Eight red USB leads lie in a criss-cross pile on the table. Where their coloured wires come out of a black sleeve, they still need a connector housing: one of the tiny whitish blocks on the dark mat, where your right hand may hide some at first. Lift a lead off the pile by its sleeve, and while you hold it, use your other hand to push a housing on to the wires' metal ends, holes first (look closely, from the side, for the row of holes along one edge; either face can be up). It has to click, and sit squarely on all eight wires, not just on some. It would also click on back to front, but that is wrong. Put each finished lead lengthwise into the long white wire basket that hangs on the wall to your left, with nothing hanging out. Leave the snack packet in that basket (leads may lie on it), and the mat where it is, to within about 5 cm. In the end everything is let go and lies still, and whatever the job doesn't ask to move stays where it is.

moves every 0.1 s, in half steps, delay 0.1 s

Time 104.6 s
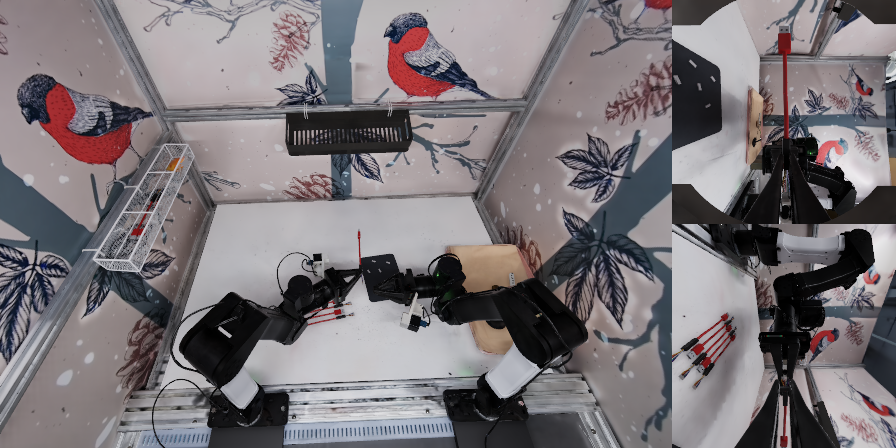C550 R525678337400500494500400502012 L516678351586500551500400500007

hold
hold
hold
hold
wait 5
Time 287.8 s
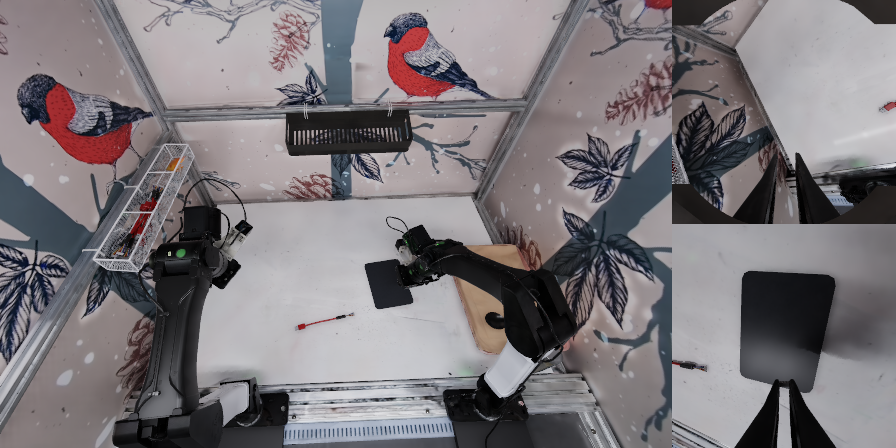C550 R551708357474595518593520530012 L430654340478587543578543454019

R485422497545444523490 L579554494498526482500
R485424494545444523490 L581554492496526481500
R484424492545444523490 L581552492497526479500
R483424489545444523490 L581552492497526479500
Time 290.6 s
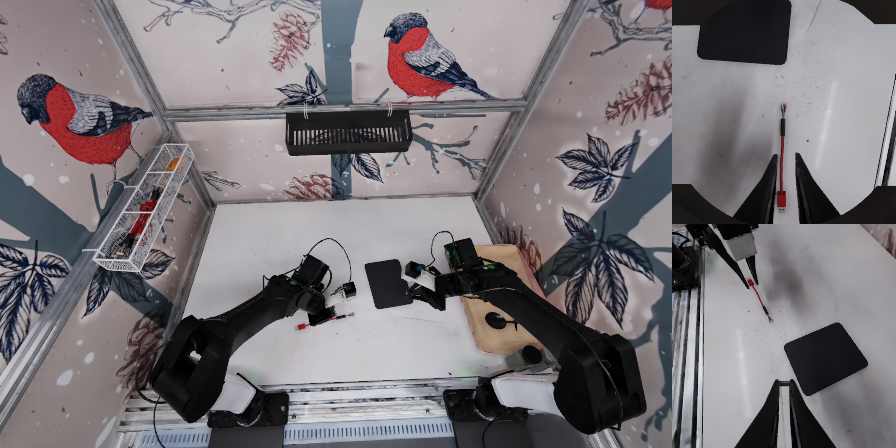C550 R550690339432571516525502597012 L497705332544589512524501403019

L515528489496506495500
L512522486495506497500
L511522488495504497500
L509524487495504497500
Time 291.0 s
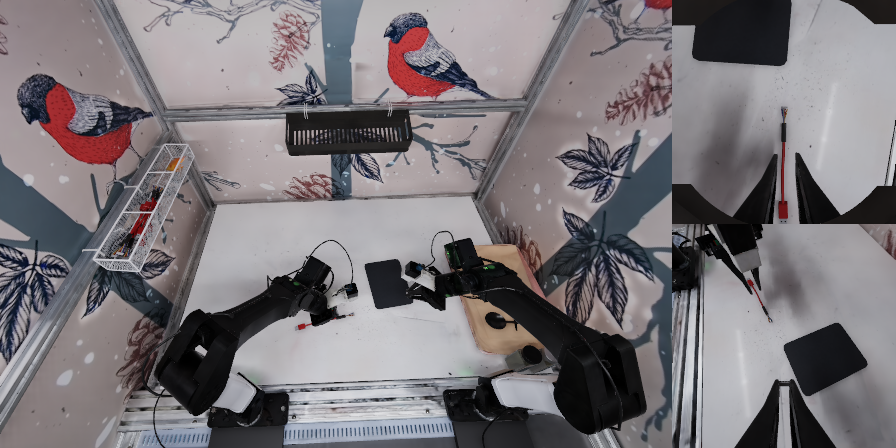C550 R550689339432571516525502597012 L499707333545589512523502403019

L507522486495504497500
L506520485493504495500
L504514483495504497500
L504514483494504498500
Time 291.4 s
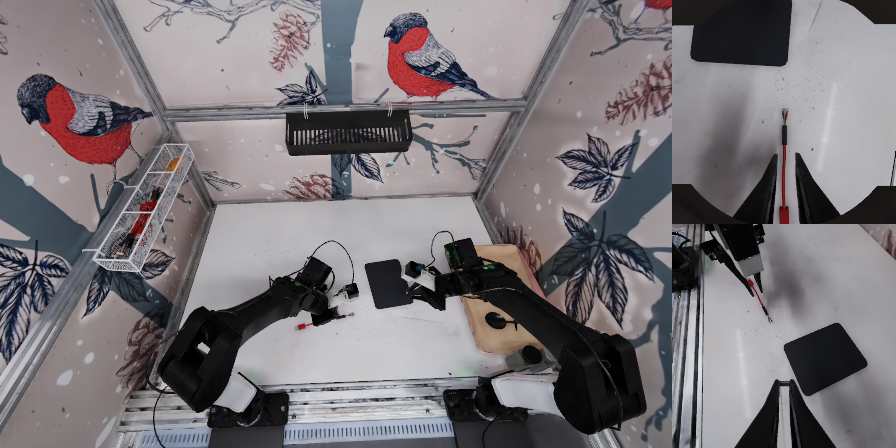C550 R550689339432571516525502597012 L499708333545588512523502403019

L502514482494504498500
L502514482494504498500
L502512482494502498500
L503506488
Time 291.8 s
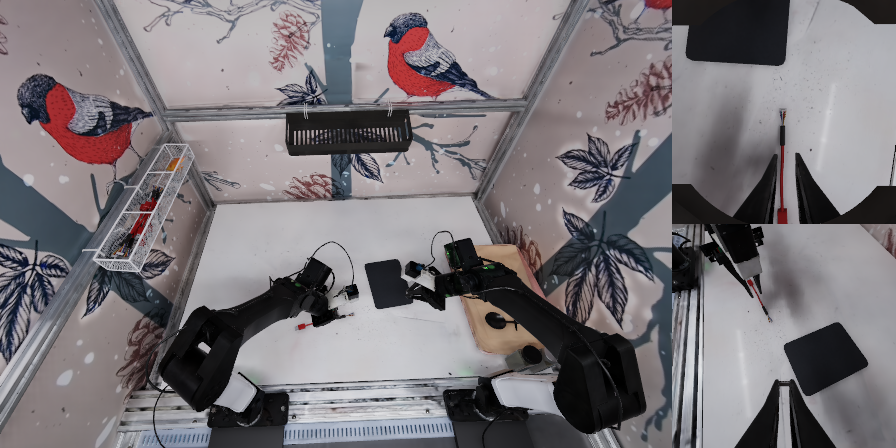C550 R550690339432571516525503597012 L499709332545588511522500402019

L503502495
hold
hold
hold
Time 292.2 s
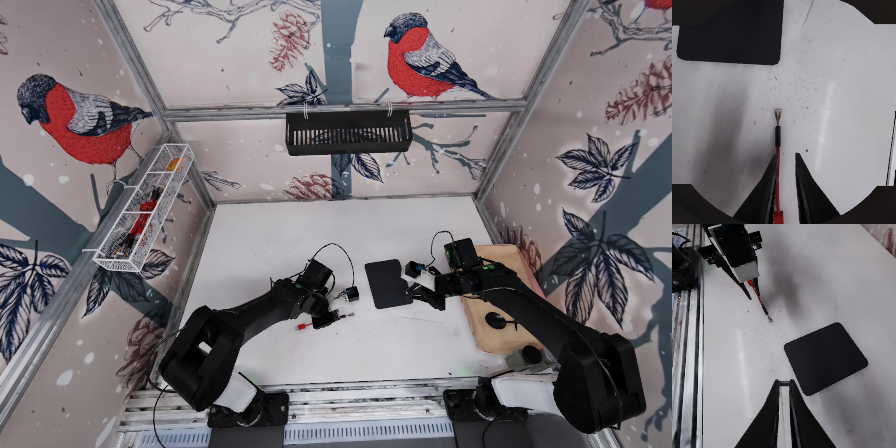C550 R550690339432571516525503597012 L500710331546588509521499402019

hold
L505508506501500498500
L511516512
L520530521503500495500
L526532525505500493500
L526528525507498493500
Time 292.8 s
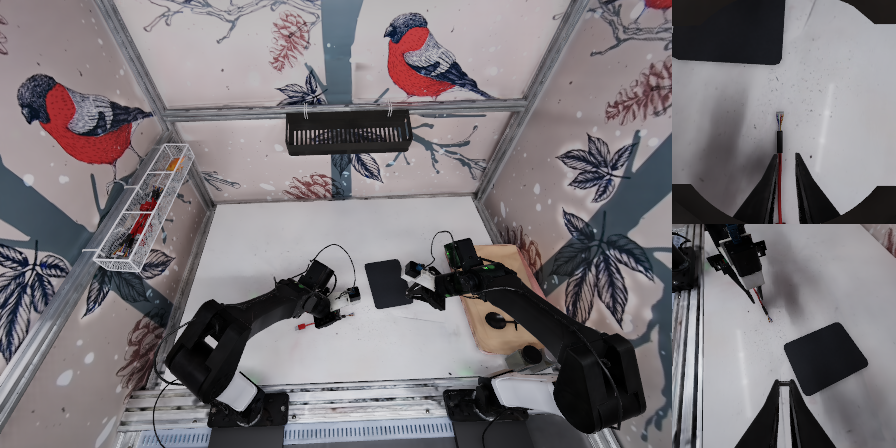C550 R550690339432571516525503597012 L501714333546588509521499402019

L523522523507498493500
L518518520505498493500
L513516516
L508514510501498498500
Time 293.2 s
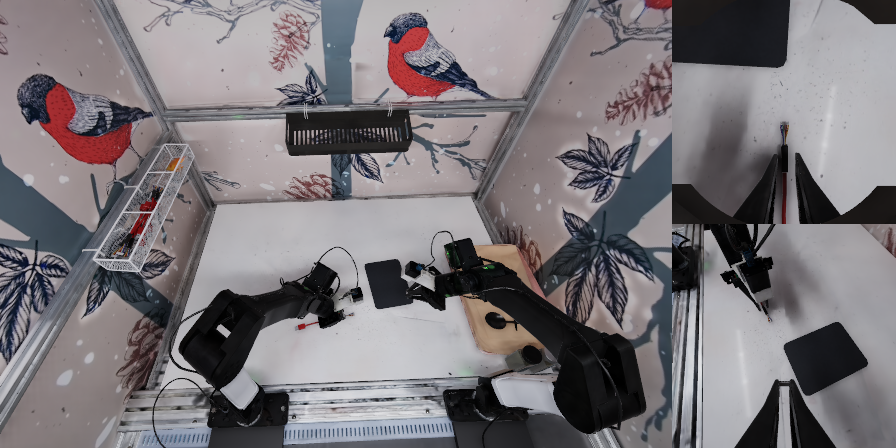C550 R550690339432572516525502597012 L504718335548587510521500402019

L504512505500500500500
L500512500497500501500
L498512499
L499512497496500502500
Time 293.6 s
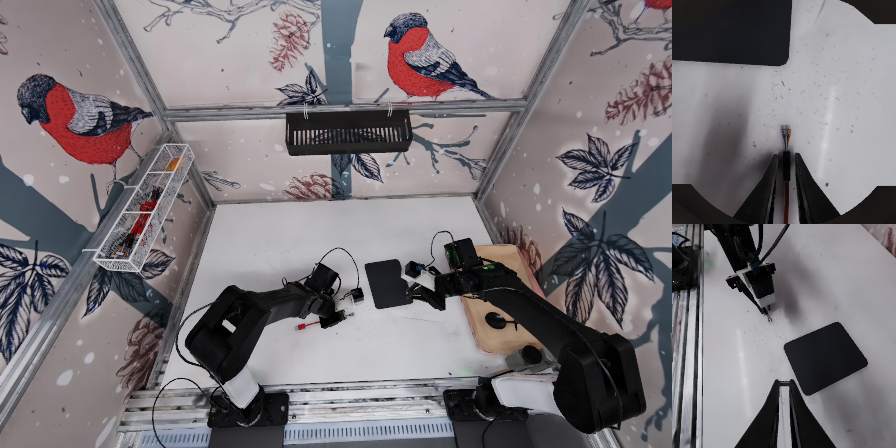C550 R550690339432572516525502597012 L505721335548587509521499402019

L498512499
L498510499
L499506502
L499502502
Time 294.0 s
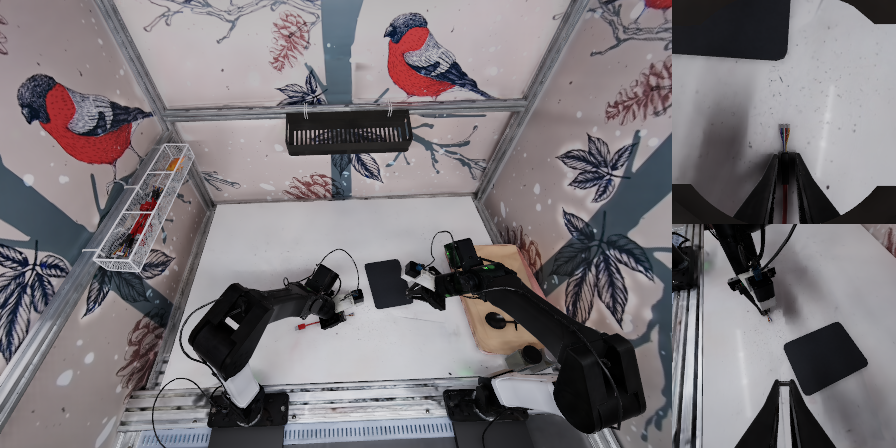C550 R550690339432572516525502597012 L504722335548588508521497402019

hold
hold
L500502500499500502480
L498502499499500502480
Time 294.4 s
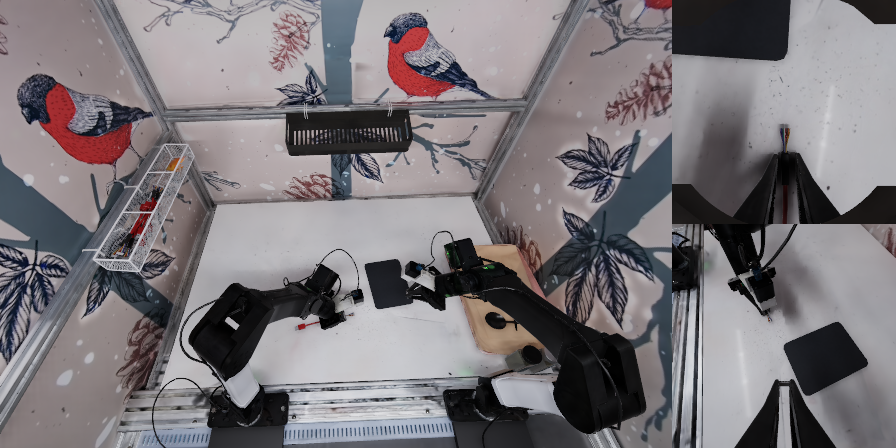C550 R550690339432572516525502597012 L505722335548587508521498402013

L498502499499500502493
L498500499499500502494
L498500499499500502494
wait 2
L498496499
L498494499
L498480499
L498466499
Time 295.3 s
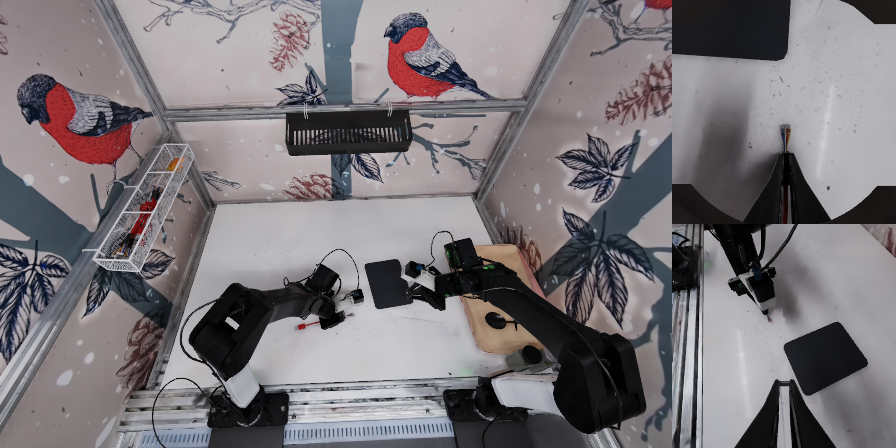C550 R550690339432572516525502597012 L504722335548588508521497402007

R498498499504498501490 L502446501498498499494
R497498501508496503490 L504426505502496494494
R493496503518490505490 L510416510498490484494
R491494503526486508490 L512418508494484477494
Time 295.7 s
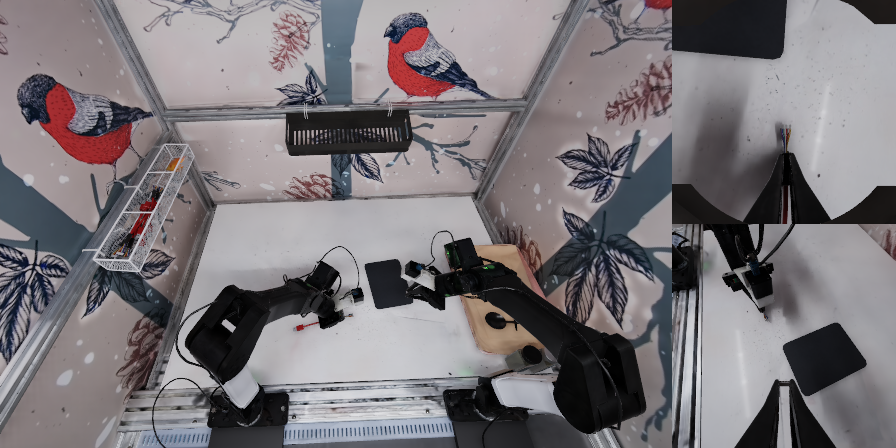C550 R550690340432571517525501597012 L504718334546589505522494403007

R486492500537480510490 L515430503484478470494
R480484501544476513490 L515440503479472464494
R476478503549472517490 L515440506477468460494
R475474505553470519490 L518440505476468457494
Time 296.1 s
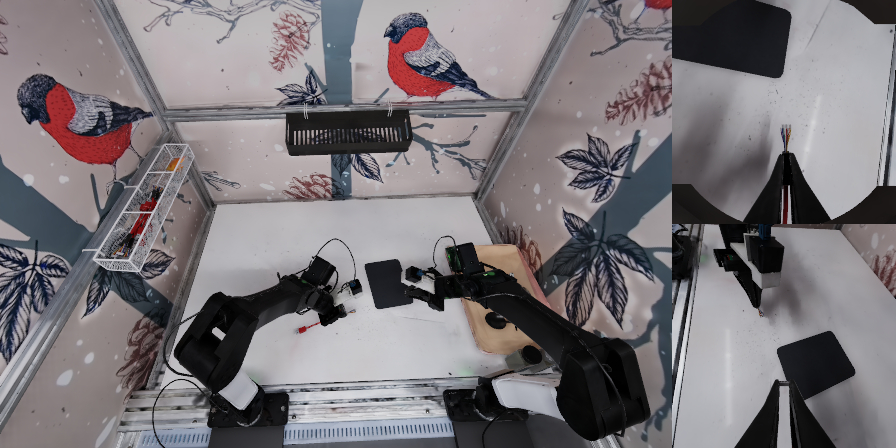C550 R549690340429567522519488597012 L506711333555583502530483406007

R474474506555470518490 L519442501477468455494
R473472504555470518490 L519444501477468455494
R472470505557468519490 L519442504478468454494
R472468505557468519490 L520438509479466452494
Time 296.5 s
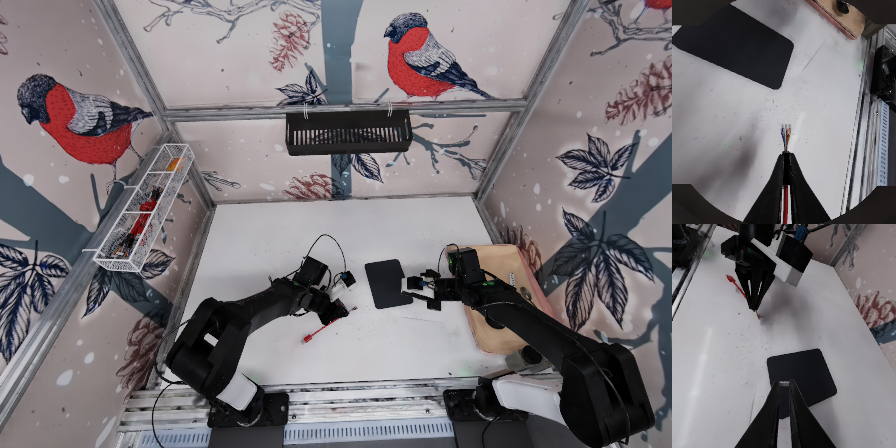C550 R546689341422557527508467594012 L507707332568574501541463416007

R475468505558468518490 L522436510479466452494
R476470503558470518490 L521434512481466453494
R476472503556470517490 L520432514482468452494
R477476501555470518490 L519430515482466452494
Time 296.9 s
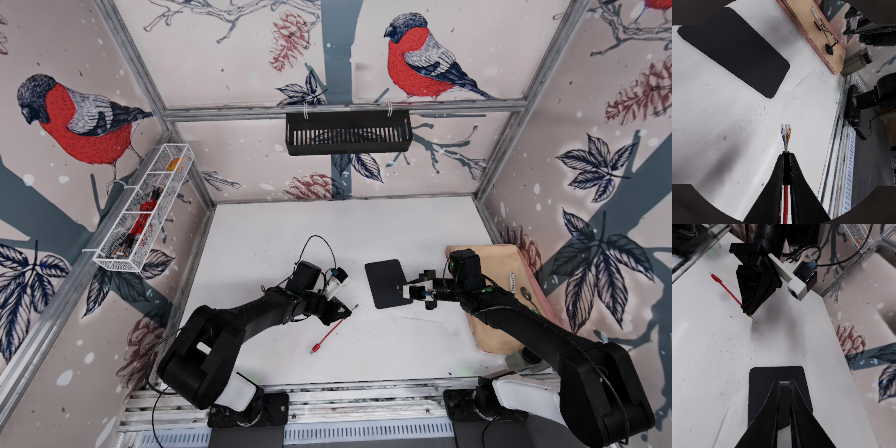C550 R543686343415544529500444583012 L509703331579561503546444431007

R477476501554470517490 L519428515482466452494
R478476500556470517490 L518426517484466453494
R478474500556470517490 L519424518485466451494
R479474498558470518490 L518422517487466452494
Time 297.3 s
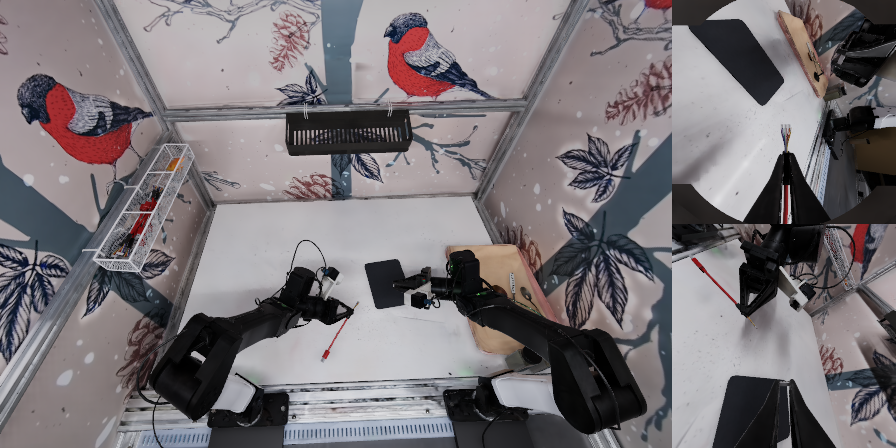C550 R540685344409531527495427568012 L510699331587548510546427449007

R481474496556470517490 L518420517487466452494
R482474495558470515490 L519416515488466451494
R482474495559470516490 L516416518489464452494
R483474496559470516490 L514416519489462452494
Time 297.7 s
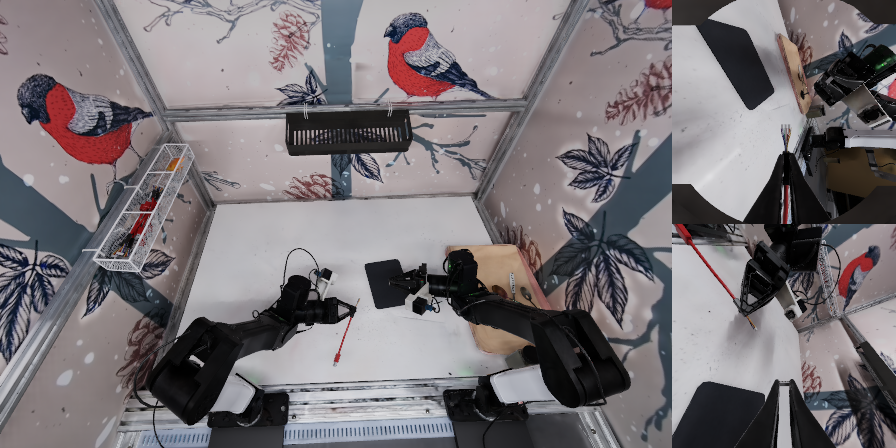C550 R537683346404519521493413548012 L512695330592534519539413468007

R485476494558472515490 L511416522489460452494
R485472494559472516490 L509414523488458451494
R480468494556474517490 L506416523488458451494
R473468496553474514490 L503418521486458449494
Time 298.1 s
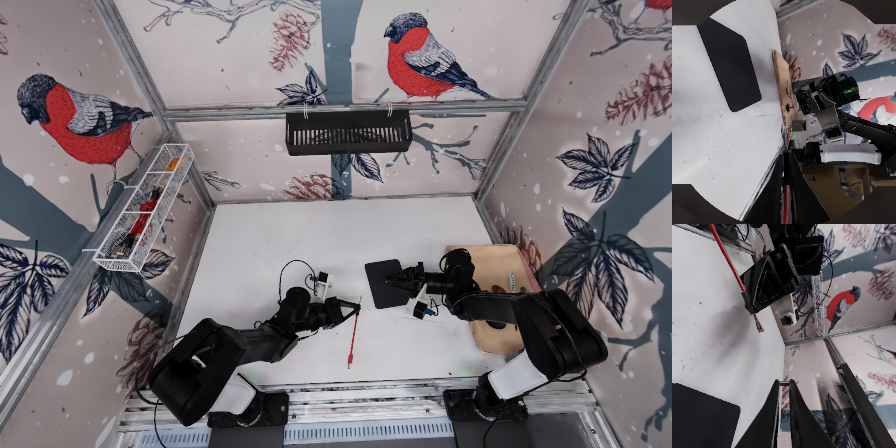C550 R534682346401509512495404527012 L515690330593522530527405485007

R465468495545480512490 L500424522488460453494
R457472492535486509490 L495432521489464459494
R461482490524490507490 L491440523494468467494
R467490495515496503490 L488450521499474473494
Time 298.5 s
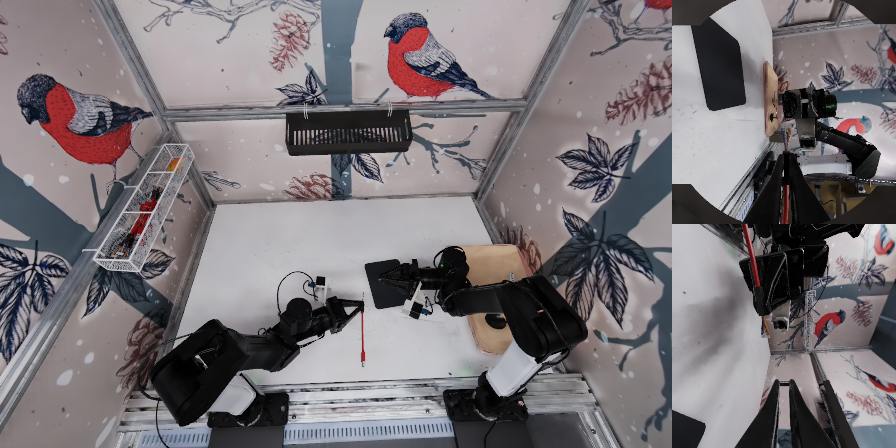C550 R529679346400502503498400508012 L517685330591511541513401499007

R472492502511500502490 L489456517503480478494
R475494505506502502490 L488460514505484482494
R477496506504504501490 L490464510506486485494
R480500508 L492466509507488486494
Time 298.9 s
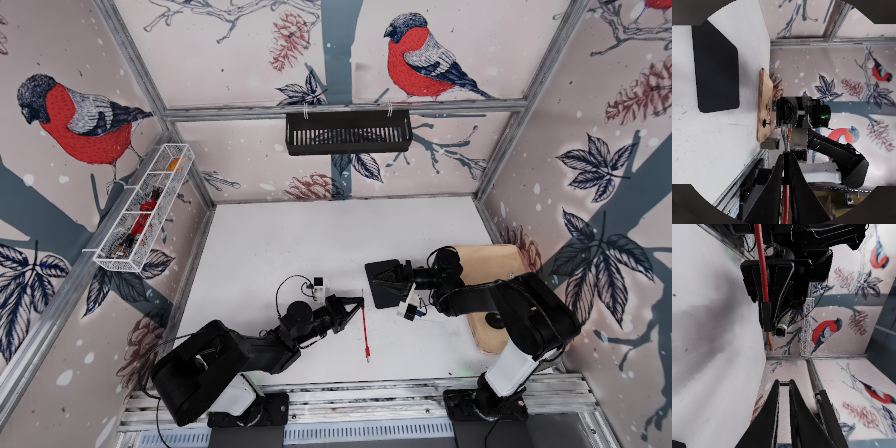C550 R525678345400501500499400504012 L517682331588508547507400503007

R480498508 L491468506508490488494
R480500508 L491470506508492488494
R486502507 L495474504507496493494
R490504508 L497480501506498495494
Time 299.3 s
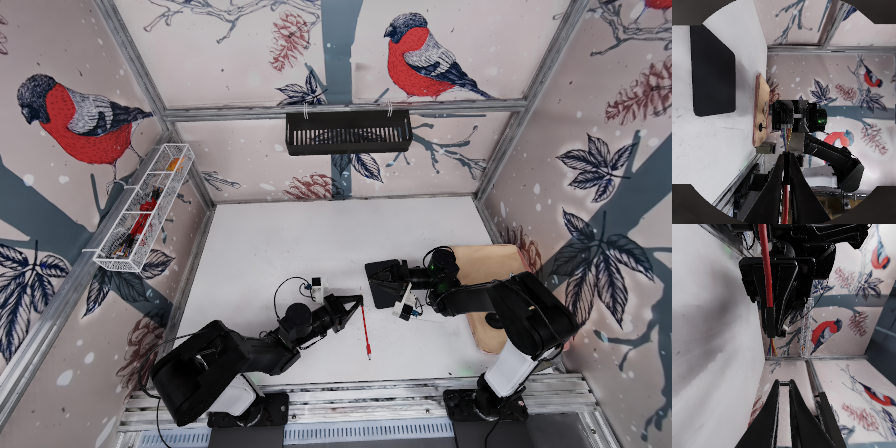C550 R522678345400501500499400503012 L516681332586504550504400502007

R494504508 L500486500
R495502507 L501492498
R495502507
R495502507
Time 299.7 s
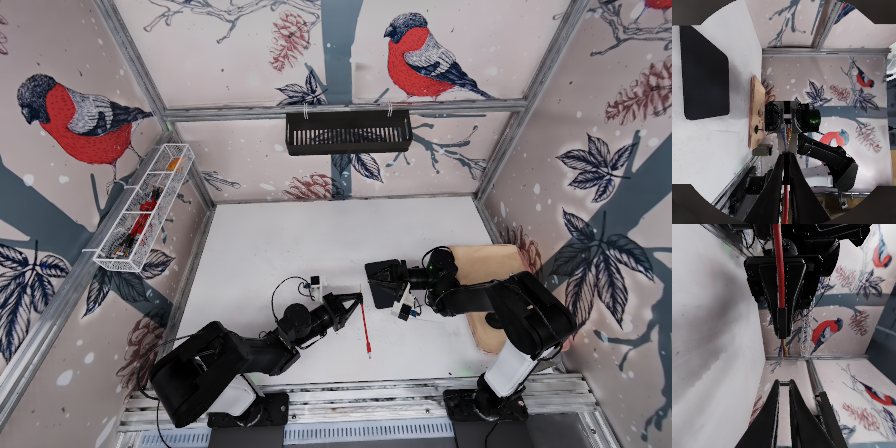C550 R522678345400501501499400504012 L515678333586501551501400500007

R497502505
hold
hold
hold
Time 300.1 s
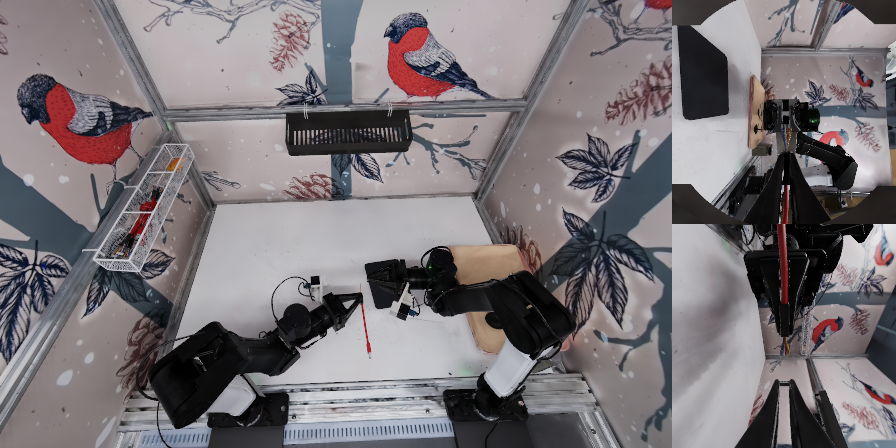C550 R521678346400501502499400503012 L515678333586501551501400500007

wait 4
R492500497
R486500495
R482500495
R482498498
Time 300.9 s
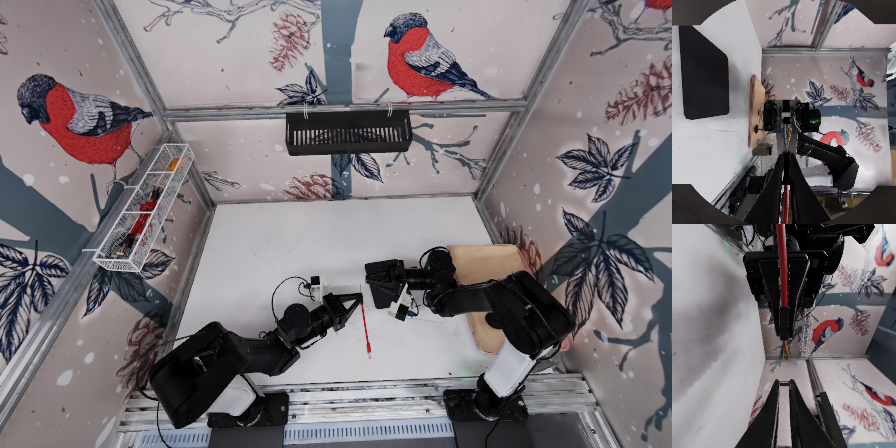C550 R520679345400501502499400503012 L515678333586501551501400500007

R484498499
R486498500
R488500499
R491500499
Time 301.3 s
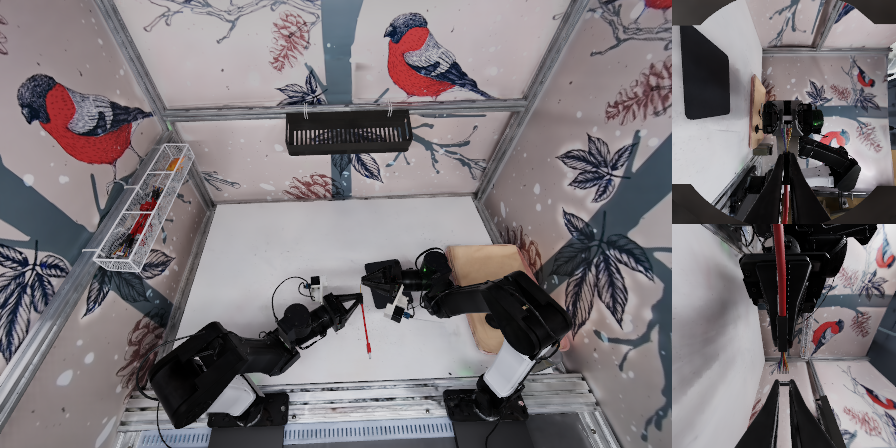C550 R517678344400501501499400503012 L515678332586501551502400500007

R496500499
hold
hold
hold
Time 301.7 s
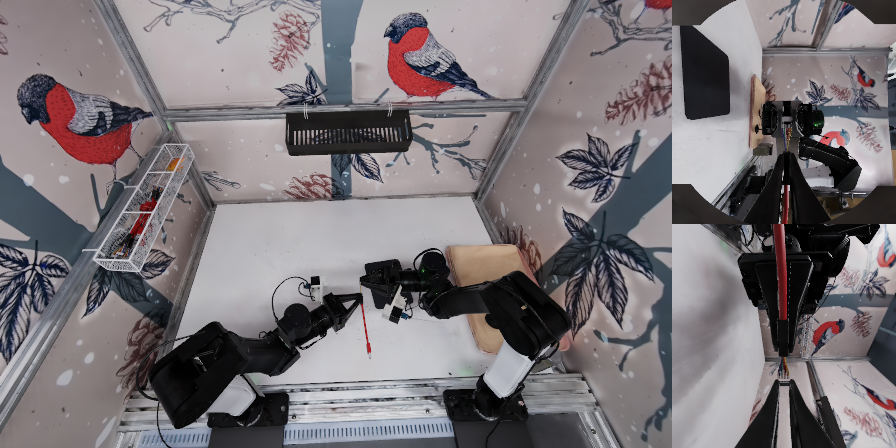C550 R516679344400501502499400503012 L515678332586501551502400500007

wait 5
L500498500503500502493
L500498500509500504493
R502500494500496500490 L500498500508500506493
R500500490500494500490 L500500500507500505493
R500500486500490500490
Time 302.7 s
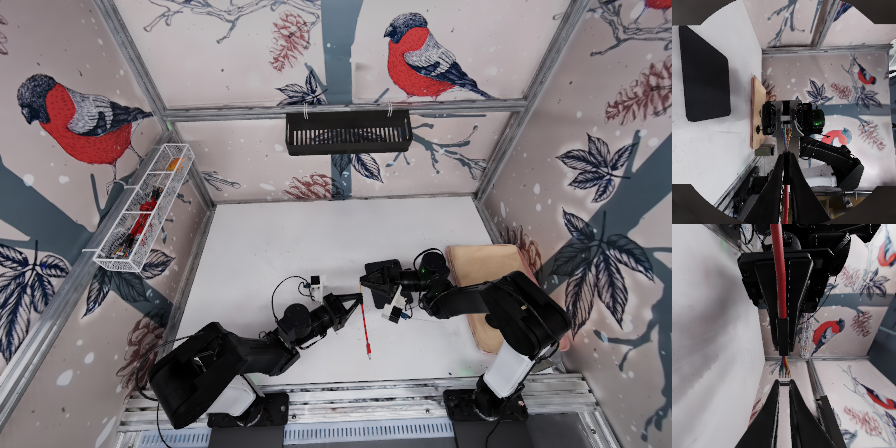C550 R516679344400501502499400503012 L515678332586501551503400497007

R501500481500488500490
R501500484500490500490
R500500486500492500490
R501500488500494500490
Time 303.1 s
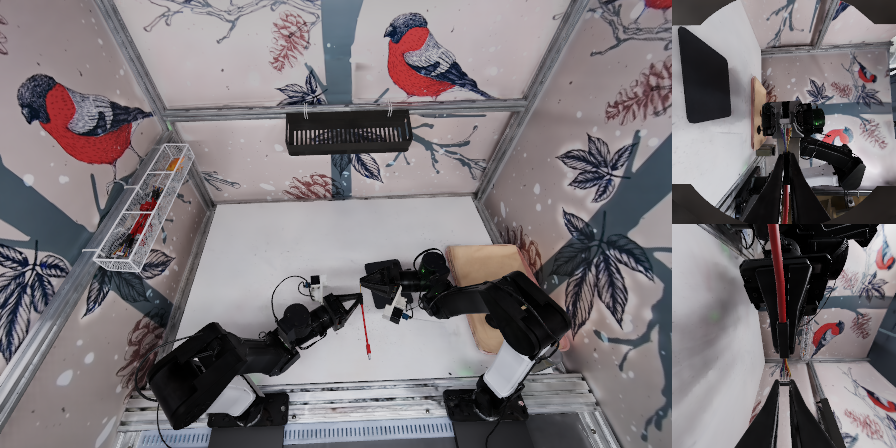C550 R516679343400501500499400503012 L515678332586502551504400496007

R501500488500494500490
R501500488500494500490
R501500488500494500490
R501500491
R501500491
R500500493
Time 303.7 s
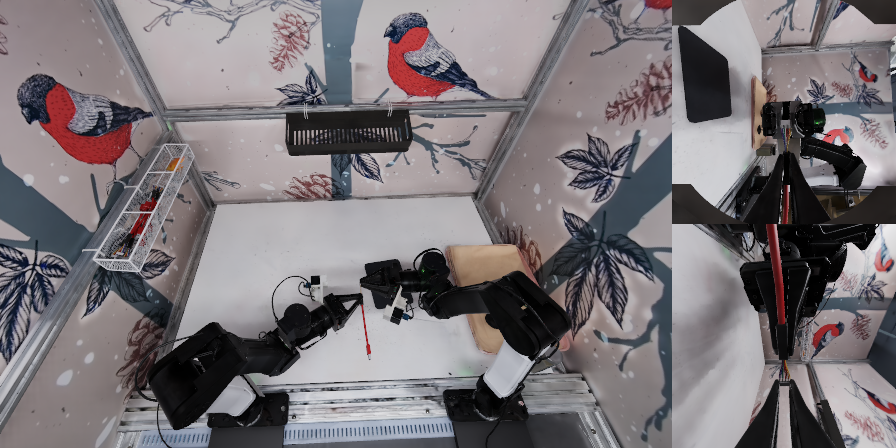C550 R516679342400501499499400503012 L516678332586502551505400496007

R501500496
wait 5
R500502483498492499490 L493494514501492498493
R498504467498484499490 L484490528502484497493
R497508454497478498490 L477486537502478497493
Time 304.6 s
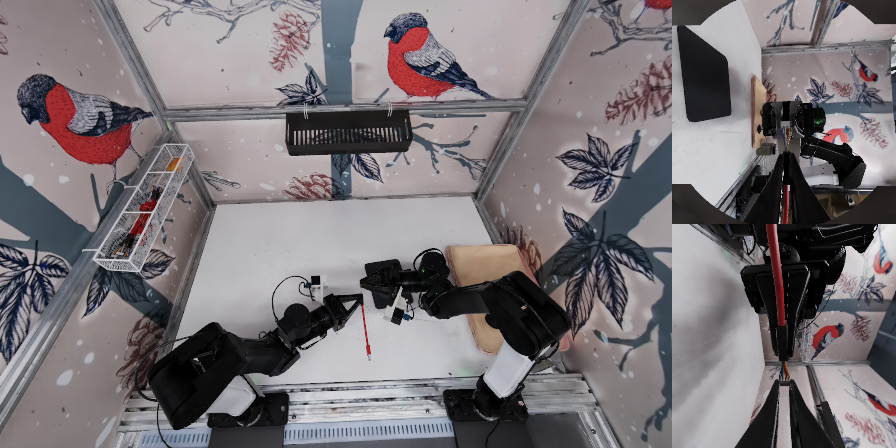C550 R516679342400501498499400503012 L516678332586502550505400496007

R494510441497472498490 L472482549503472495494
R492510429494466498490 L464478560505466493493
R491512417492460497490 L456474572506458492494
R492512419492460497490 L457474570506460492494
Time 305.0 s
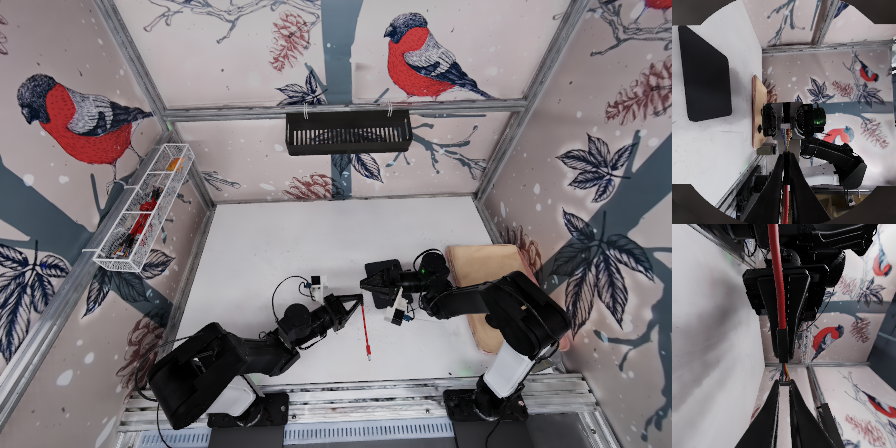C550 R516679341400501497499400502012 L516679332586502550505400496007

R492512419492462497490 L457474570506460492494
R494512421492462497490 L457474570506460492494
R492512419492462497490 L457474570506460492494
R494508438494470498490 L467478555505468493494
R497506452496476499490 L475482544503476495494
R496504463496482499490 L479486534503480495494
R496504463496482499490 L480484533503480495494
R498504472496486499490 L485488526502484497494
R497502479497490501490 L488490521502488497494
R498502484498492499490 L492490516502490497494
R500500490498494499490 L494492513502492497494
R499500494498498499490 L497494508501496498494
R499498502498500499490 L501496503501498498494
R501498506498502499490 L503496499501500498494
R499498504
R499498504
R499498504 L498496503
R499498504 L498496503
R499498504 L499496502
R499498504
R499498504
R499498504 L499496502
